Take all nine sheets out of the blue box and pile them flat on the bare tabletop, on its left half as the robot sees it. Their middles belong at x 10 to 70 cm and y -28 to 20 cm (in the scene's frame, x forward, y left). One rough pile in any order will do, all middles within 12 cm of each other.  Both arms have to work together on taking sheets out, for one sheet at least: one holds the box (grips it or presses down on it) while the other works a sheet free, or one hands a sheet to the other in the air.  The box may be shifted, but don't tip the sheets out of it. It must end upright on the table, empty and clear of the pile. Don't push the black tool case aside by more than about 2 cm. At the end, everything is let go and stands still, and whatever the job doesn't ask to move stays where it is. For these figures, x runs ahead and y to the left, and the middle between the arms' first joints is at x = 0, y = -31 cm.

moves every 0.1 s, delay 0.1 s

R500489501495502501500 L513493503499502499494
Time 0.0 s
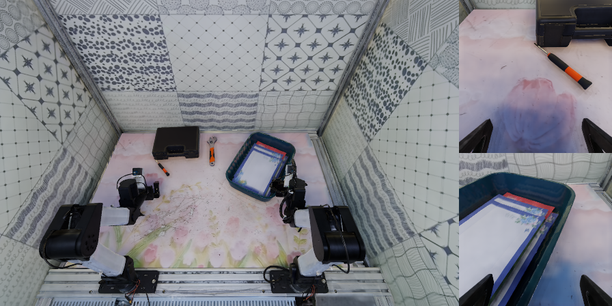C552 R562706377503542591600501496094 L404714373492553585600503507093

R501479501490504502500 L526487505498504499494
R501467503487506503500 L537479509497506498500
R500473501490505502500 L526478510499503498500
R500495496485505503487 L524479509498501498493
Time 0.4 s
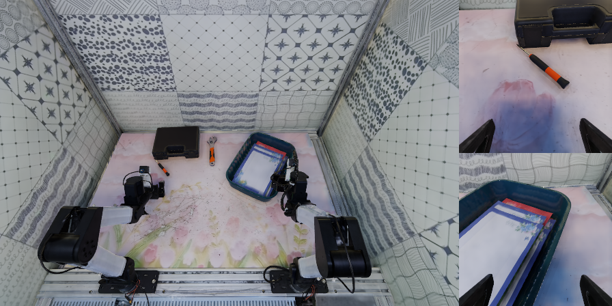C552 R563695380505545589600503493094 L415710375500554584600502499088

R501515492480506503487 L526484505496501498493
R501514494479507503493 L534481506495503498500
R500506498485506503500 L525482506498502498500
R501507498485506503488 L524483507498501498493
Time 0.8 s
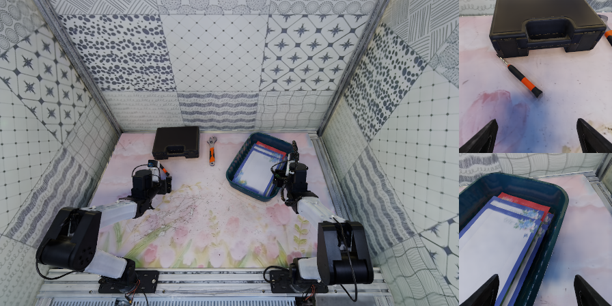C552 R563696379507559581599504488081 L425706377505557582600501494082

R502509497484507503488 L527486506497501498493
R501508500482507503494 L536482509496502497500
R500505499487506502500 L527486508497502498500
R500505498486506502488 L526493507496501498493
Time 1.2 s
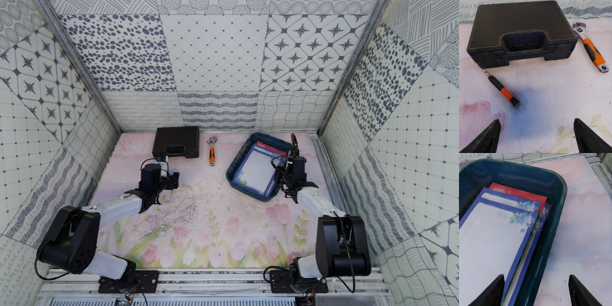C552 R563698380509569571598505482070 L436699379510557581599498489075

R501507496485506502488 L528500505494502499493
R501505500483507503494 L537498508493503498500
R501504499487506502500 L530496507496503498500
R501505497486506502488 L529496508496502498493
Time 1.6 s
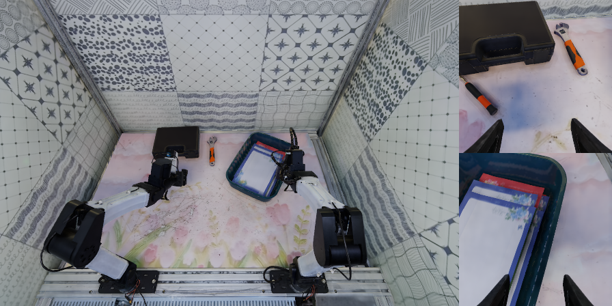C552 R563698382510578562597505477058 L446699381515561578599496484069

R501507495484507502488 L531500507495503498493
R501505498483507502494 L540500510494505498500
R502504497486506501500 L530499507496504498500
R502505494485506501488 L530500506496504498494
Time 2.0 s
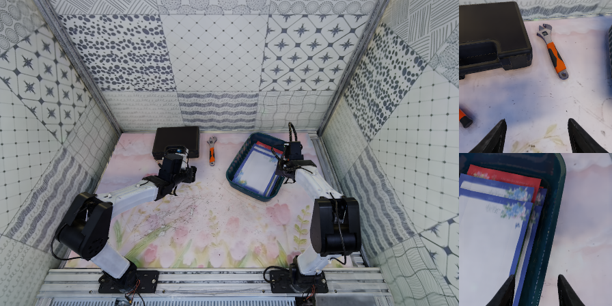C552 R563699383511585551596505472047 L457698384520563575598494479063

R502506494484507502488 L534502506495504498494
R503505497482508502493 L544502510495506497500
R503505495486506501500 L534502507496504498500
R503506492485506501488 L532503506495504497494
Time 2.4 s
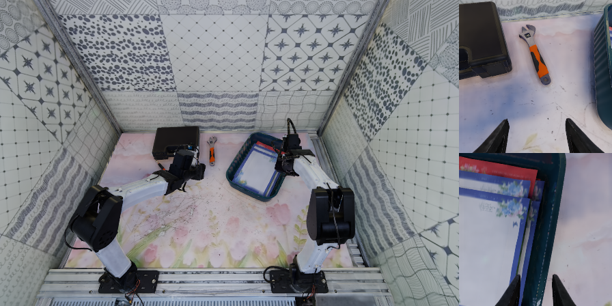C552 R563700385511591540594503467035 L468698386525565572596492474058

R503506490483506502489 L535504506494505497494
R503504495482507503494 L545503509494506497500
R502505494485506502500 L535504504495506497500
R501506490483506503488 L534505502495506498493
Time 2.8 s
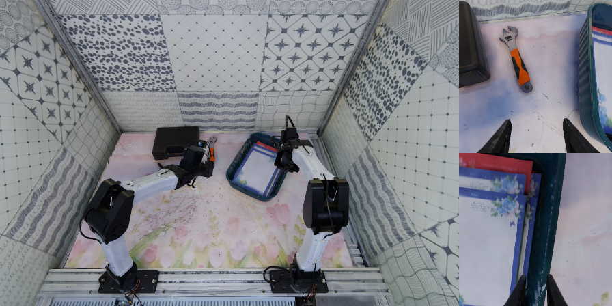C552 R564700386511595528592500462024 L479699389530566569595489470052

R501506489482507503488 L535506503494506498493
R501505492481507503494 L542504508495506497500
R501506490484506503500 L536505504495505497500
R500506486484505503488 L530506501494505498494
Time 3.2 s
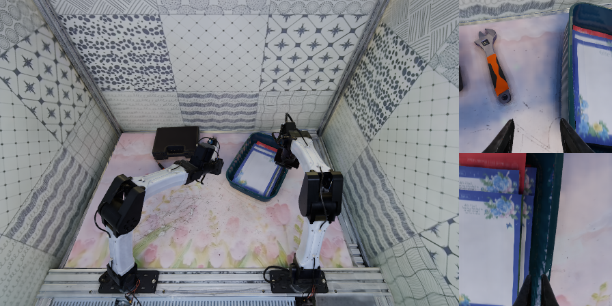C552 R564701388510598516590497457012 L489699392535567565593486465046

R500504485485505503488 L524506501495504499494
R500503488486504502500 L524504503496504498500
R500504489487504502500 L522505501496504498500
R500504488488504502500 L519506500496503499500
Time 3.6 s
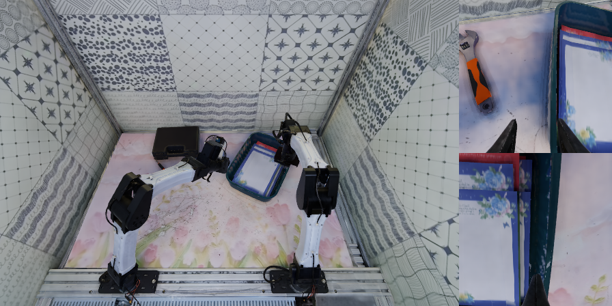C552 R564701388509599508589495455000 L495699393538569562591484462041

R500504488489503502500 L516505500496503499500
R501503488490503501500 L515505500496502499500
R501503489491503501500 L514505500496502499500
R500503490491503501500 L514505500497502499500
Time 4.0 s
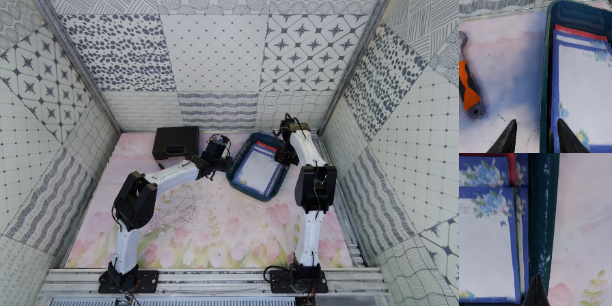C552 R564701387508600503588494454000 L499700393539569561591483461041

R500504491491503501500 L515505499497503499500
R500504491492502501500 L512505499497502499500
R500504490493502501500 L509504499497502499500
R501503489494501501500 L506504499
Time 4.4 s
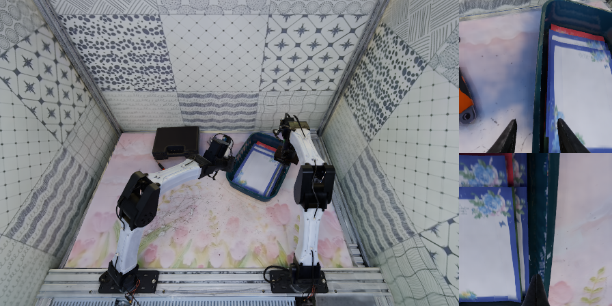C552 R564701387508600500588493453000 L501700394540570559590482460041

R501502491494501501500 L505504499
R500502493495501500500 L505504499
R500502495497501500500 L505503500
R499502496 L504503500
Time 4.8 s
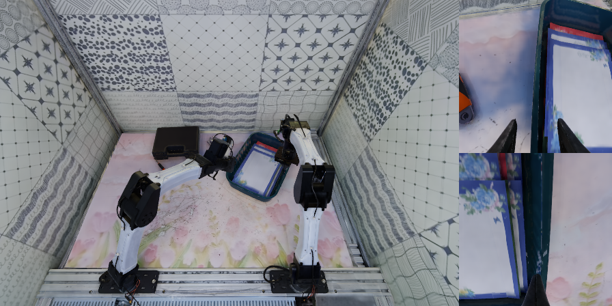C552 R564702386507600496587492452000 L502700394541570558590482460041

R500500498 L503502499
L502501499
hold
hold
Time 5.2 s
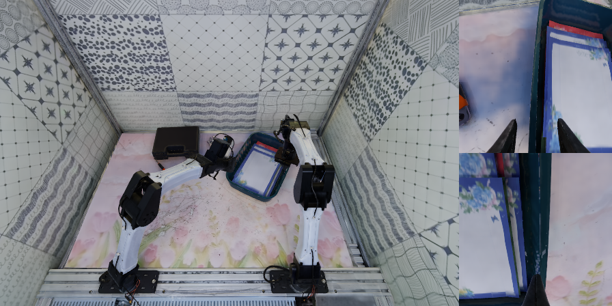C552 R564702385507600495587491452000 L502701394541571557589481460041

hold
hold
hold
hold
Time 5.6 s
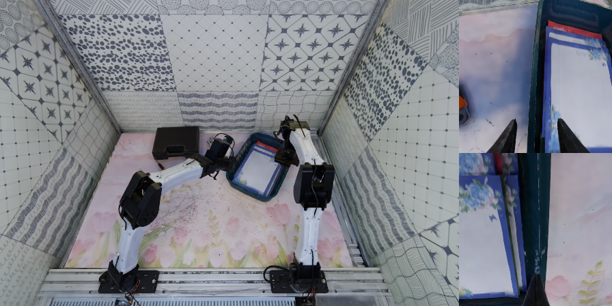C552 R564702385507600494587491452000 L503701393541571557589481459041

hold
R497499506502499498506 L502510506501499500495
R494500511504499496500 L504519512501499500495
R496512510501499495500 L506525513501499500492
R497525510499499494500 L506525512501499500492
R499536508497500495500 L503512510502499499492
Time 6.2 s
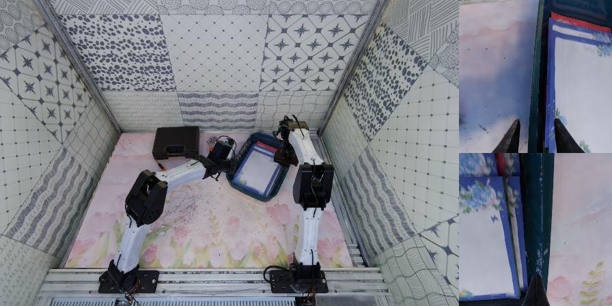C552 R564703386509599495587490452000 L504709395540573556590481460032

R501540507497500496500 L502498510504499498492
R502535505498500496500 L501489509505499497492
R501527506500500496500 L501488509504499497492
R501522507501499496500 L500490507504499498492
